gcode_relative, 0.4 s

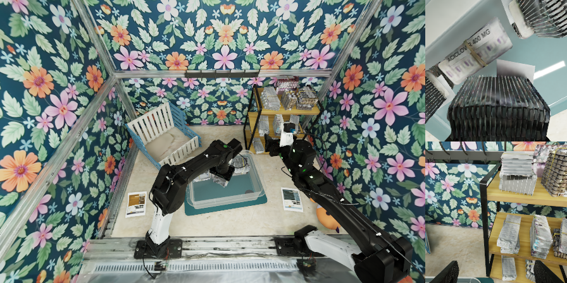R 366 -196 329, 98 15 -16, 15 -99 -1, 74. L 293 23 111, 9 -3 -100, -46 -89 -1, 56. Camera -120 73 885, 63 -1 -77, -1 -100 0

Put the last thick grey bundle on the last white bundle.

T1 G91 G1 X16.8 Y-4.0 Z32.9 A-0.1 B1.6 C-3.3 S74.9
T2 G91 G1 X25.2 Y3.5 Z-1.1 A0.1 B-0.1 C-16.5 S41.7
